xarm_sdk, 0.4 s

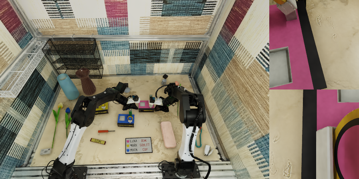R 381 -218 30, 0 57 -82, 100 -4 -3, 9. L 396 -77 32, -20 -79 -58, -97 25 -1, 0. Camera -116 -60 887, 62 -1 -78, -3 -100 -1
right.set_servo_cartesian([381.1, -217.9, 30.3, -178.3, -34.8, 86.7])
right.set_gripper_position(82)
left.set_servo_cartesian([395.5, -77.3, 32.4, -179.5, -54.3, -105.1])
left.set_gripper_position(0)

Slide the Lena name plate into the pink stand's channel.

right.set_servo_cartesian([386.4, -216.1, 30.3, -179.5, -35.8, 86.9])
right.set_gripper_position(139)
left.set_servo_cartesian([397.6, -75.1, 32.3, -179.2, -54.3, -105.1])
